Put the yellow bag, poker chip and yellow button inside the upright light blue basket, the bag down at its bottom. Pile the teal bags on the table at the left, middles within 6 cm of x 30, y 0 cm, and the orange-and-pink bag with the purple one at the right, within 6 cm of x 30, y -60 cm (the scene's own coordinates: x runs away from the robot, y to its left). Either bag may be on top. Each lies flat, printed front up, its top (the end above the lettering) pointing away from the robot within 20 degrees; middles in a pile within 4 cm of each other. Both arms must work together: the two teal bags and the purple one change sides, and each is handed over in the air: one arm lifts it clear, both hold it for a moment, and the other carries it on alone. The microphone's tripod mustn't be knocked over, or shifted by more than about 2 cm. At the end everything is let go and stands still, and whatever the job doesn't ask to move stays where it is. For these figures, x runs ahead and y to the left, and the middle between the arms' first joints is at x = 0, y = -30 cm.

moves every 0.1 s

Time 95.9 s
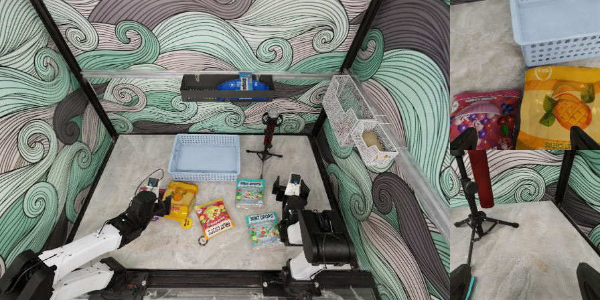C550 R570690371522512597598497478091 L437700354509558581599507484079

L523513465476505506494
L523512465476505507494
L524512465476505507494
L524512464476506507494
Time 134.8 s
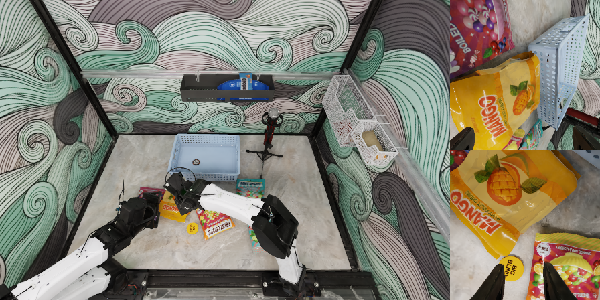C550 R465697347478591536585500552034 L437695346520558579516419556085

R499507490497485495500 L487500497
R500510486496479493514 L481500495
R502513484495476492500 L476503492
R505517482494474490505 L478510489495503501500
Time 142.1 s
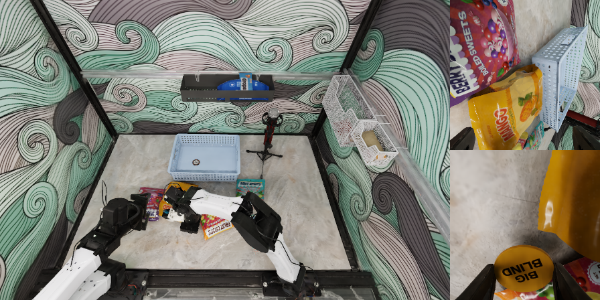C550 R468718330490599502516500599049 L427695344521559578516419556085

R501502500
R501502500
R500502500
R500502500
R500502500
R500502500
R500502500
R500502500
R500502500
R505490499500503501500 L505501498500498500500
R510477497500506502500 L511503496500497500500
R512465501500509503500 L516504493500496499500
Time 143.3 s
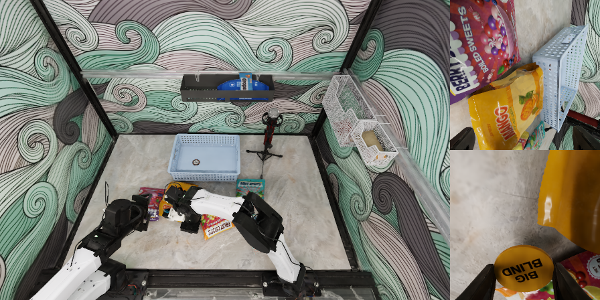C550 R469715330489599502518500598049 L429695343520559578517419556085

R514456506501510505500 L516504493501494498500
R511459516502510506500 L512503494501493498500
R509462525502511506500 L511502495501493498500
R506467532502510507500 L510502495501494498500
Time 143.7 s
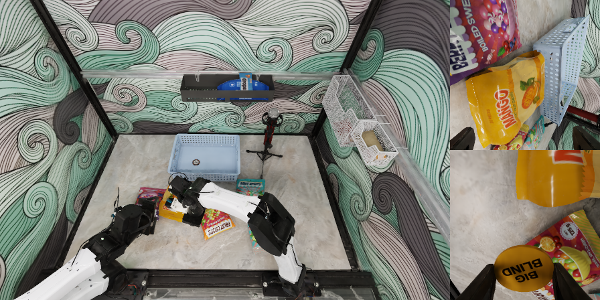C550 R472703334485599506527498596049 L435696341520557579516418555085

R503469535502510507500 L512504495501495498500
R502471536502509507500 L512505494500496498500
R500472536503508508500 L512505495500497498500
R499478537502508507500 L511505495500497499500
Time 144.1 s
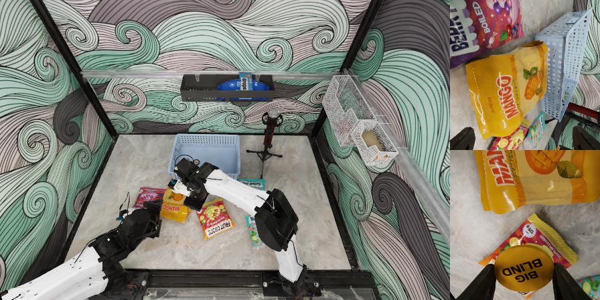C550 R472693347478597513537496593049 L440697338521557580515418555085

R499485537501508506500 L511505495500498499500
R497489539501508506500 L510507494
R498495540500508505500 L509509495499499500500
R498498541500507505500 L507512496
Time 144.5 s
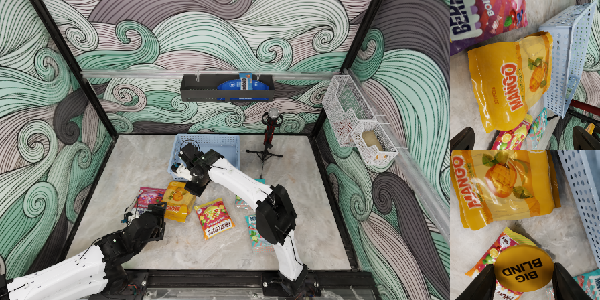C550 R472687359473594519545495589049 L444699337521557579516418555085

R497498542501507506500 L504514498499499501500
R497498542501507506500 L502511498
R496499542502507507500 L502505499
R495500544502508507500 L502500500
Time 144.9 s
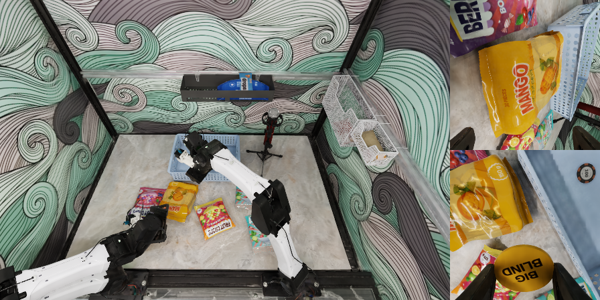C550 R472684372469592525552494585049 L444703336520559579517419556085

R495502545502508507500
R494503547503508508500
R494505547504508508500
R494507547505508509500 L500502498
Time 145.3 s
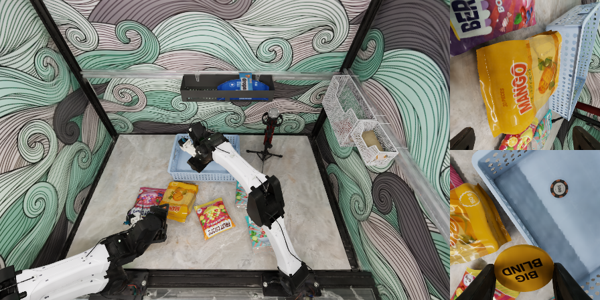C550 R472684386467589532560494580049 L444702336520558579516419556085

R492508549506508510500
R490510550507508510500
R489512552507508511500
R489516551508509511500
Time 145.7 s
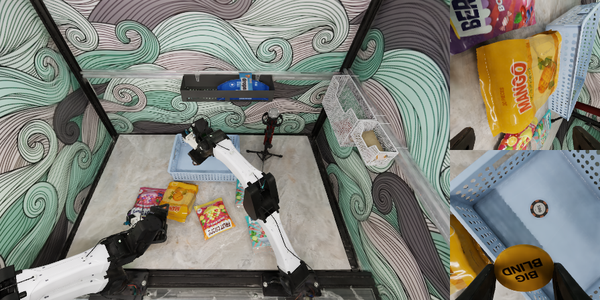C550 R470686399464584539567494574049 L445702336520558579515418556085

R489519550508509511500
R490523548508509511500
R489524549509509511500
R490526548510509511500
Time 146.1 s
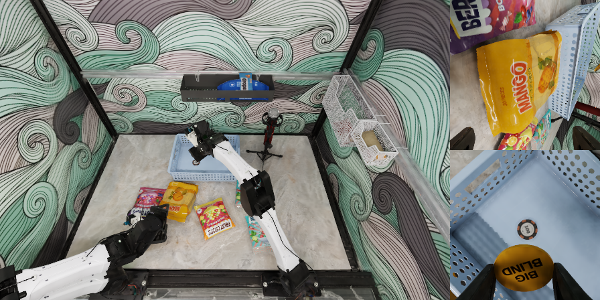C550 R468694409461580546573496569049 L445702336520558579516418556085

R490526548511510511500
R490526547512510512500
R490528546512510512500
R493521536510508509500
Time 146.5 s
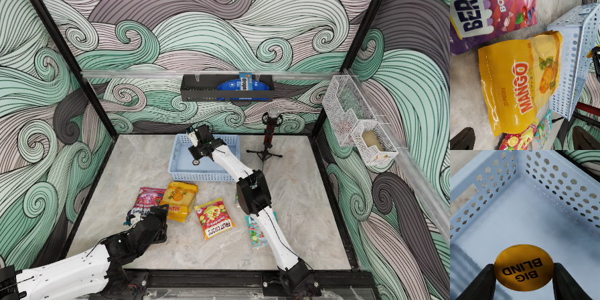C550 R465702419458572555578498562049 L444703336520558579516419556085

R496525530508507508500
R498523526507507508500
R498523525507507508500
R500522521506506506500
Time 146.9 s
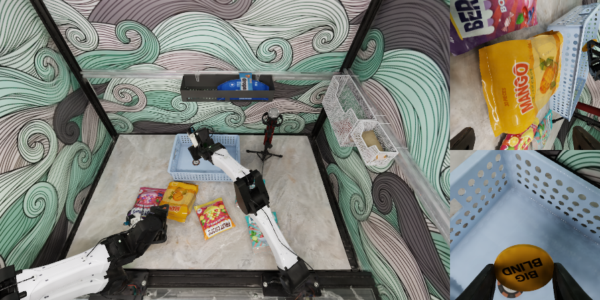C550 R464707424457567560581499558049 L444703336520558579516419556085

R501525516504505504500
R502524513503504502500
R502523512503503502500
R503523510502503502500
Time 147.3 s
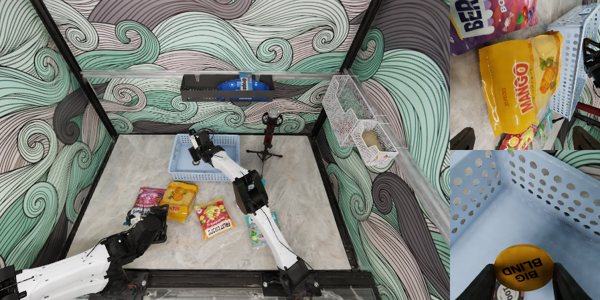C550 R463710426458566562583500556049 L444703336520558579516419556085

R503524509501503502500
R503524508501503502500
R503524509501503502500
R503523508501503501500
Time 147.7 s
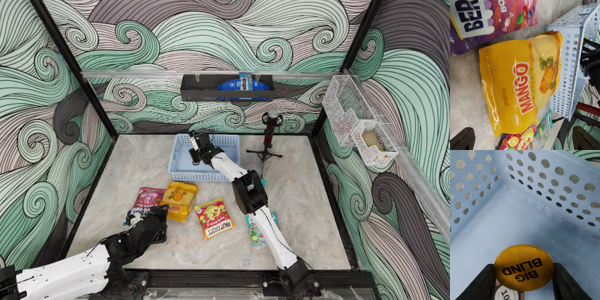C550 R463713426458566563583501555049 L444703336520558579516419556085

R503521508
R503517507
R502514507
R502513507
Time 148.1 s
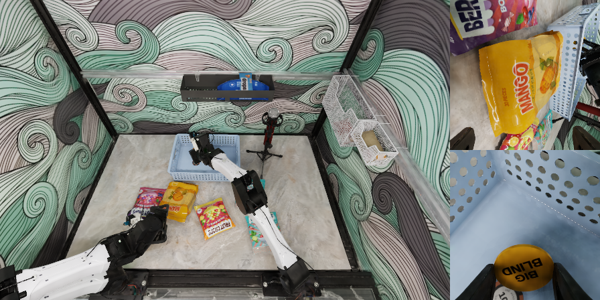C550 R464715426458566563584500555049 L444703336520558579516419556085

R502513507
R502513507
R502513506
R503509504
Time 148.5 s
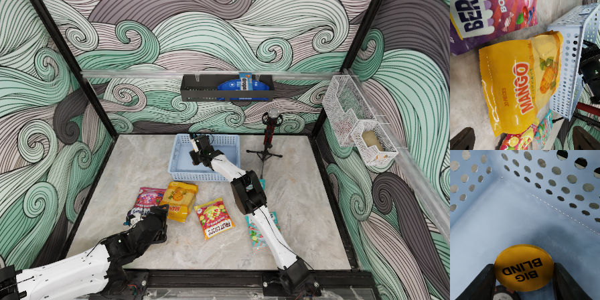C550 R464718427459565563584500554049 L444703336520558579516419556085

R503502503
R502497502
R500495502
R499496500
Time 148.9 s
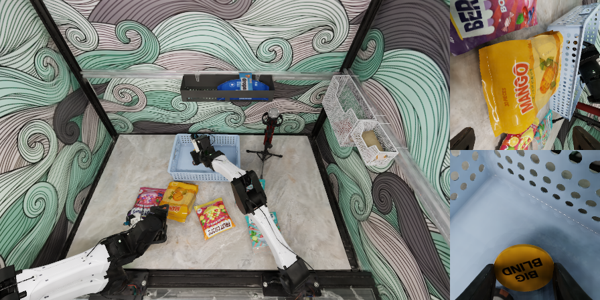C550 R464719428459565564584500553049 L444703336520558579516419556085

R499496499
R499497499
R499497499
R499497499
R499497500
R499497499
R499497500
R499497500
R499497500
R499501500501499500505 L502508502500498500500
R500505500 L503517504500497500500
R500506500500500500514 L504522507500495500500
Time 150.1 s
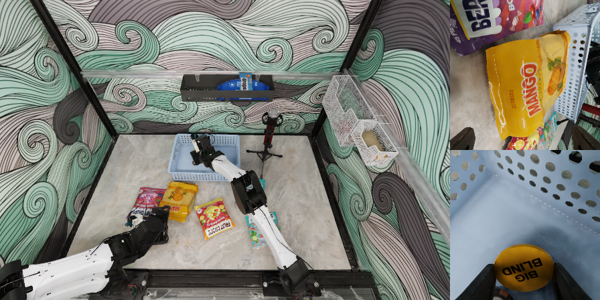C550 R464719428459565564584500553051 L444707336518561577519421558085

R500506499500500500513 L504520509502495498500
R500500499500500500509 L507509513505495494500
R501495498 L508503514506496493500
R505485493501499501500 L508498516506496493500
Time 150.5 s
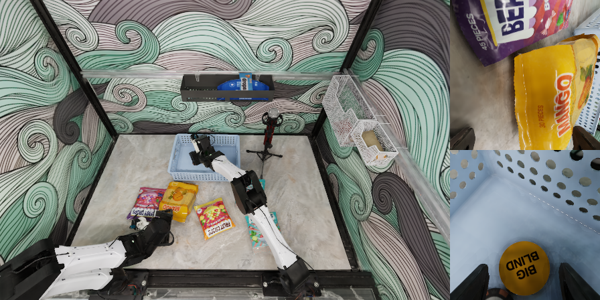C550 R465720428459565564584500553061 L445715337515562577519422560085

R510474488 L507497516505497493500
R516461484502498502500 L504500515503498495500
R518446486505498503500 L503502515502498497500
R523446485506498504500 L504503517
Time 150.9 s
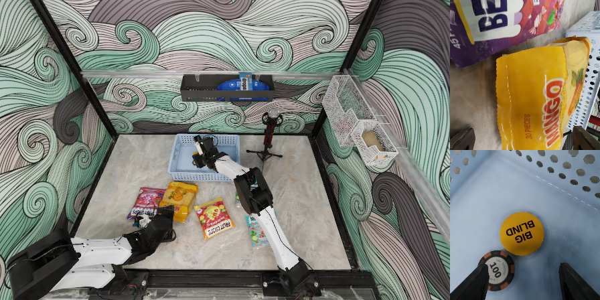C550 R471715421461568562585501553061 L447715342515558580513419556085

R525452484505498503500 L505503520
R527463480504497503500 L504503520
R527470479503497502500 L505504519498503501500
R528474477503497502500 L504504512498503501500
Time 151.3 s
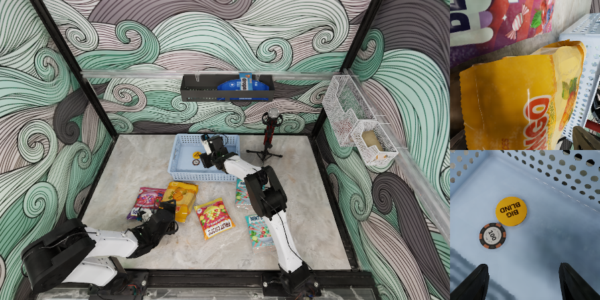C550 R481707413461568562585501553061 L448715348514557581512418556085

R527473477503497502500 L503504507498503501500
R528473476504497502500 L501503500498503501460
R527473476504496502500 L500502497497502501460
R528475476504496502500 L500500496498501500460
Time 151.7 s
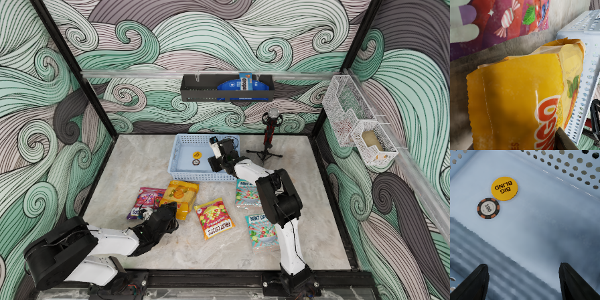C550 R491702405461568562585501553061 L448714349516556581512417555047

R528477476503496502500 L498501493497501501460
R528480475503496502500 L498503491496501502460
R528482474503496502500 L496504489496501502460
R527483472503496501500 L496497487496501502460
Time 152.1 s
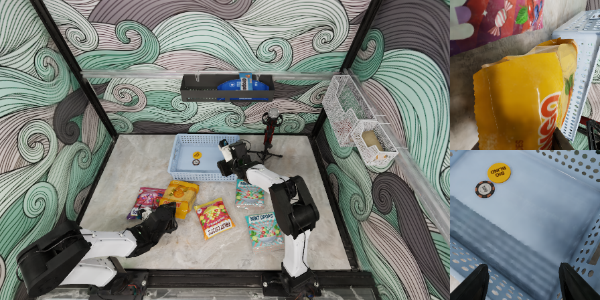C550 R502698396460568561585502553061 L448712348516556581512417555044

R527483472503496501500 L495491485496501502460
R525484474503496501500 L495484485499500502490
R522487477503496501500 L495479487502499501490
R518490480502496501500 L496476492504498499490
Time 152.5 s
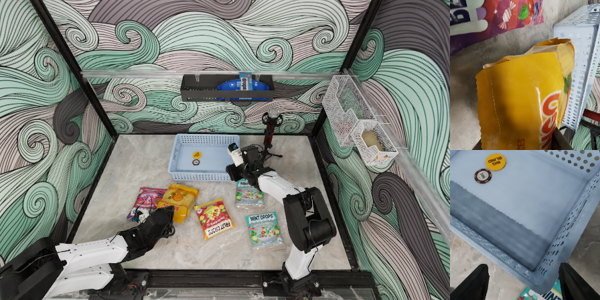C550 R511695389460567562585501553061 L448709342518558579516419556043

R509494486501496501500 L496479498504496498490
R507495488501496501500 L496479501505496498490
R507496488501497501500 L498479502506496497490
R509498486500497501500 L500474504508496496490
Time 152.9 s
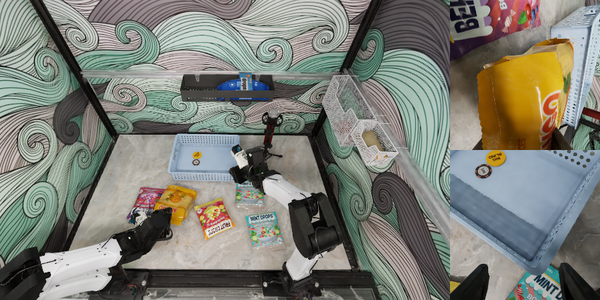C550 R514694386459567562584502554061 L446707340517558580517419555043

R508496488501497501500 L501473505509496495490
R506495489501497501500 L501474505508496495490
R505497489500497500500 L501475505508496495490
R505497489500497500500 L501474506508496495490
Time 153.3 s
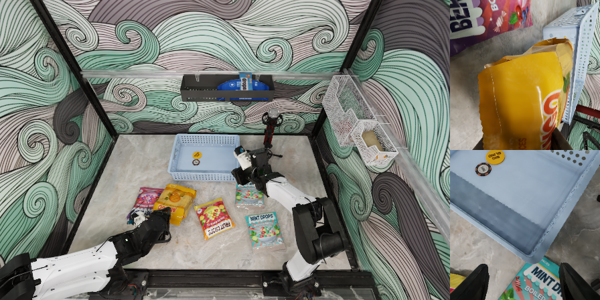C550 R516692384459566563584501554061 L446704339517555582517417553042

R506498489500497500500 L501474506508496495490
R504500490499497500500 L501476507507496495490
R502501491499497500500 L502478507506496495490
R500502492499497500500 L503480508506497494490
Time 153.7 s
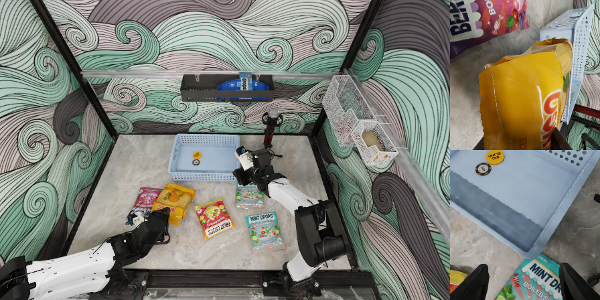C550 R517692383458565563584501554061 L445703338516554582518416552042

R500502493 L504480508506497494490
R500501493 L504479509506497494490
R500500494 L504479509506497494490
R500500494 L504480509506497494490
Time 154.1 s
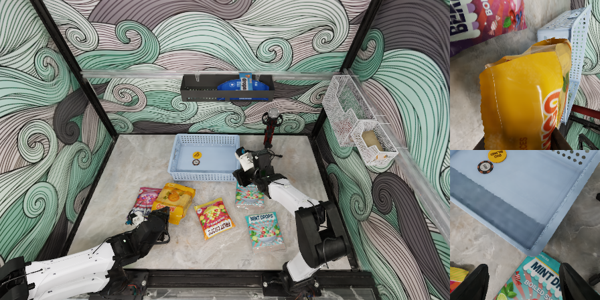C550 R517692382458566562583501555061 L445701339516553584516415550042

R500501496 L504483507505498495490
R500501498 L503490504503499496490
L502495502
L501498501
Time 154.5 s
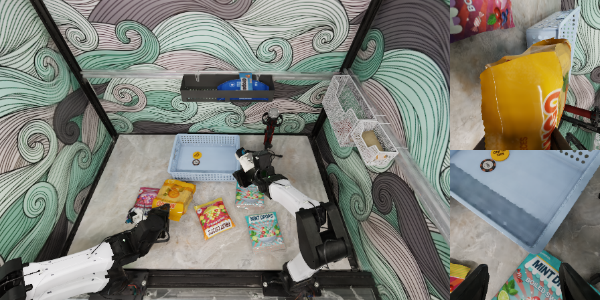C550 R517692381457566562583502556061 L446698340517549585512413548042

hold
hold
hold
R504501494497500502500 L501495490496505504490
R508502488494499504500 L501489481493511507490
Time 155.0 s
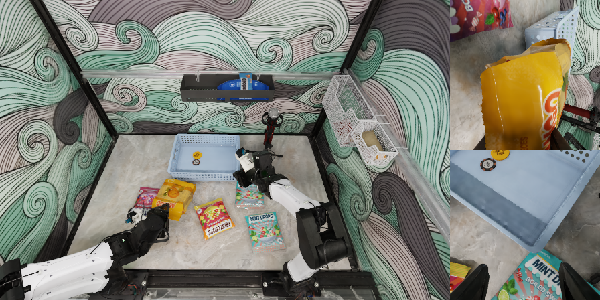C550 R518692381456566561583503556061 L446695340518549586512413547041

R512503481490499506500 L506480479492515507490
R513503476489498507500 L510479479492519508490
R513503473488498507500 L513485485491520509490
R513504472487498508500 L515487490492521509490
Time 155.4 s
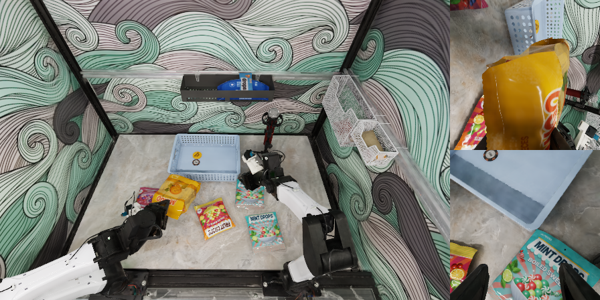C550 R524692375453569555582513555061 L450682337529549582518413546041

R514504472487498508500 L516486500493520507490
R514504472487498508500 L517484508494519506490
R514505471487498508500 L519485516495519506490
R513504470487498508500 L521487520495520506490
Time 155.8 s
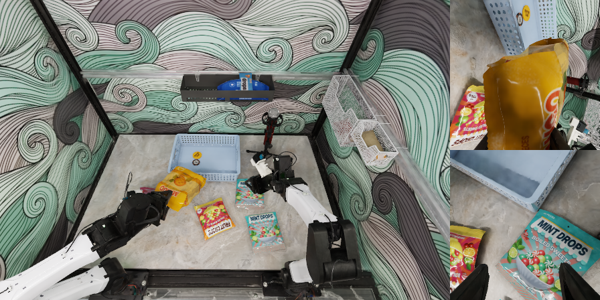C550 R530692369448570549582525552061 L453674343537552577525415546041

R513504470487497508500 L520491523495520505490
R513505469487497508500 L520492525495520504490
R513505469487497508495 L520493528496521503490
R512505468487497509495 L521496529496521503490
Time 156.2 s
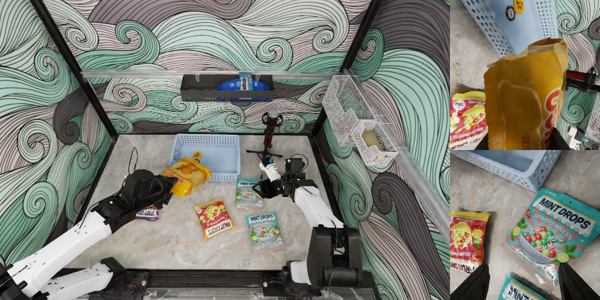C550 R537692362444571542580535548059 L457670354543558570534418547040

R511506468487497509494 L520500530496521502490
R511506467487497509500 L520501530496521502490
R510506467487497510500 L520501530496521501490
R510506467487498510500 L520502530496521501490
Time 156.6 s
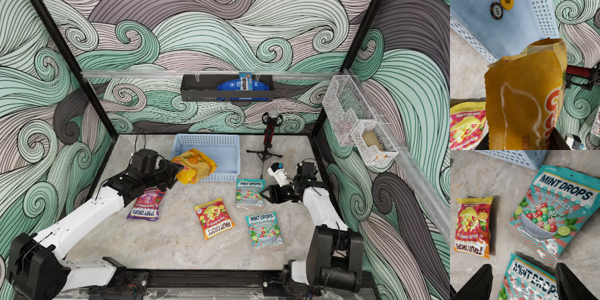C550 R543693355439571536578546543055 L461669368550561562542421544040

R509506467487498510495 L519505529496521501490
R509507466486498511495 L518509528496521501490
R509508466486497511495 L518512527495522501490
R509510467485497512500 L517515527495522500490
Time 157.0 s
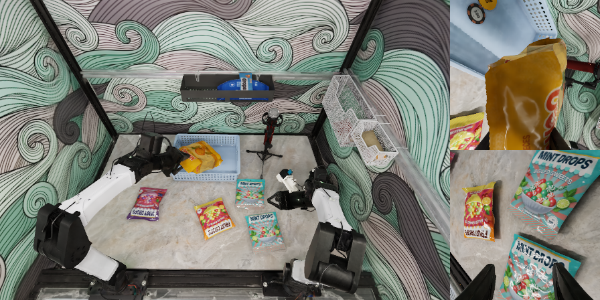C550 R549695347435570530575555536049 L465670381556563554549422539040

R508510468485497512500 L518517526495523500490
R507508469485498512500 L517520524494523500490
R508506470485498513495 L517524521493524501490
R508505471485498513495 L517527518493525501490
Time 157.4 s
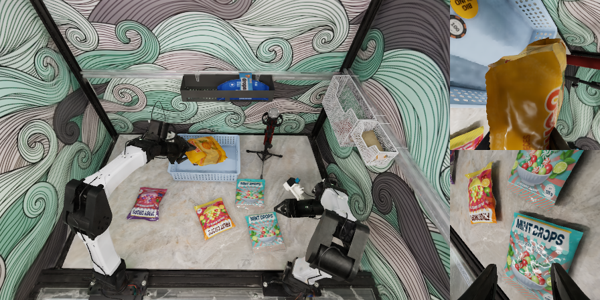C550 R555699339429567522571565527046 L469674395562565543557424532040

R509506473485498514500 L515534513492526501490
R509505474485498514500 L514538509491527501490
R508505476484498514500 L512543505491526501490
R507505477483498513500 L511543502491524501490
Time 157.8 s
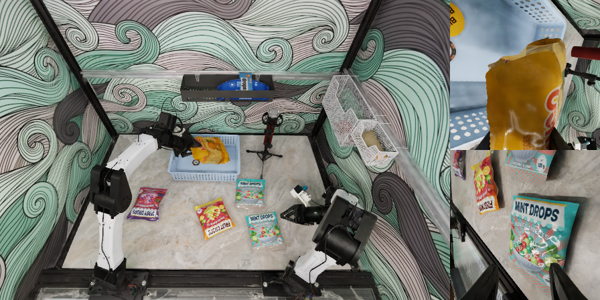C550 R560703334422561516563576517045 L472683405566569530566428521040

R503502481486497510500 L508534492491519500490
R501502484487497510500 L507528492491516498490
R500502486488497509500 L506524492492513497490
R500503487487498510500 L507521497493512496490
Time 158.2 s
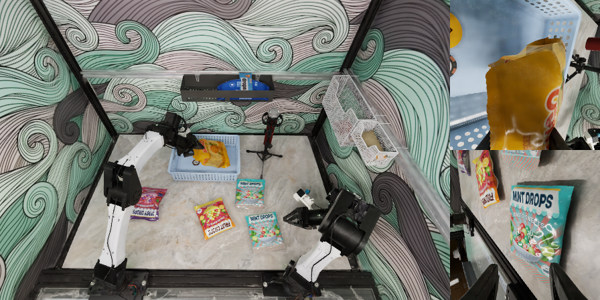C550 R562706331419557511558580512045 L474690408566571522571430513040

R500502488487498509500 L505523495492510496490
R498501489488498509500 L503524490491508496490
R497501490489498509500 L502523485491507496490
R496501490489498509500 L502521483491506496490
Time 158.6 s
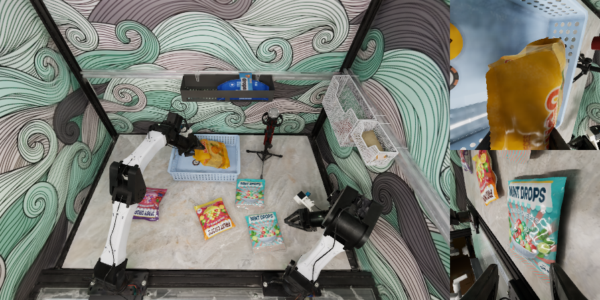C550 R563708330416554508555583507045 L474694410566572520572431511039

R496501491489498509500 L503522484491505495490
R496500491489498509500 L503523484492505495490
R496500491489498509500 L503521486493505495490
R495498491489498508500 L504516487493505494490
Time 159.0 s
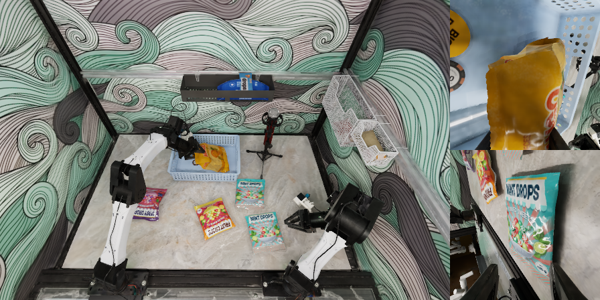C550 R563710330414551505552586504045 L474698409566573518572432512039

R495496491491498507500 L504509489494504494490
R495494492492499506500 L504508488494504494490
R495494492492499506500 L504509487493504494490
R495494492492499506500 L503509486493504495490
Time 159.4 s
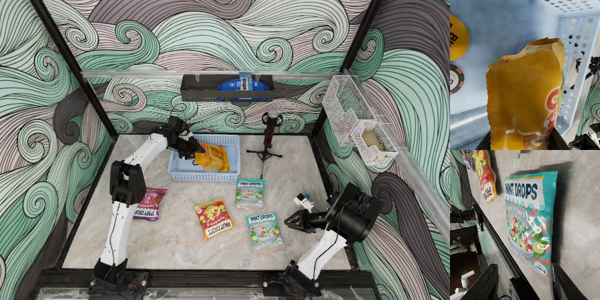C550 R563711330414551505551586503045 L474699410566573518572432511039

R495494492492499506500 L503508486493504495490
R495494492493499505500 L503507487494504495490
R496494494495499504500 L503503490495503496490
R497495496496499503500 L503501493496503497490
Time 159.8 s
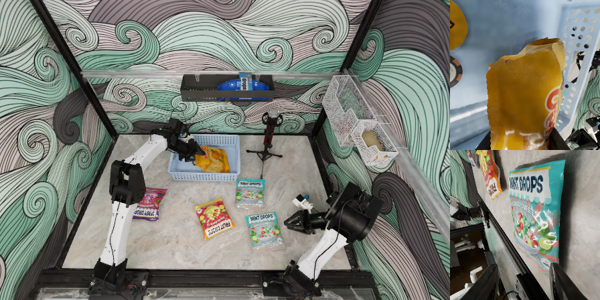C550 R562710328412548501548588499045 L474700407569571514570430513039

R498497498 L502500496498502498490
L501501498
hold
hold
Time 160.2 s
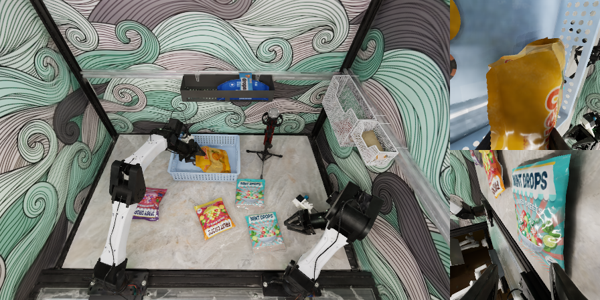C550 R562709328411546500546589497045 L475700406570570512569429512039

hold
hold
hold
L500498501
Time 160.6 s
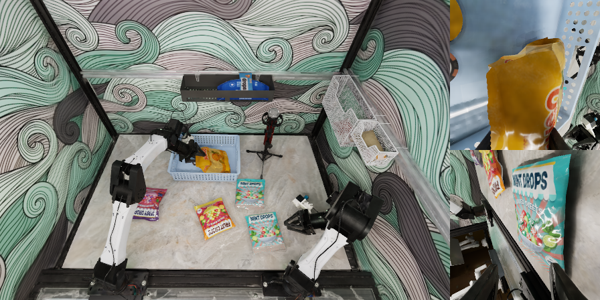C550 R562709328411546500546589497045 L475701406570570511569429513039

L500498501
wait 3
L500503501
L500509501
L500512501500500501540
L500515500500500501540
L500523499499500502540
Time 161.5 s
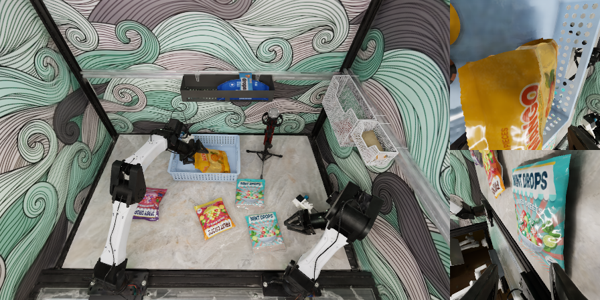C550 R562709328411546500546589497045 L475701407571570513569428511079

L500532498498499504509
L500539497497499505500
L500544497497499507500
L495541496496500510500
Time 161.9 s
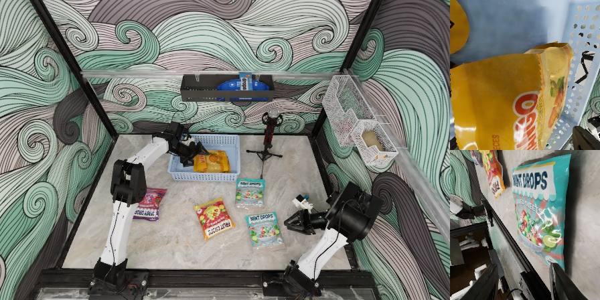C550 R562709328411546500546589497045 L475707407570571513570429512084

L489534494496500514500
L486522493496500515500
L485511492496500515500
L491496491497501511500
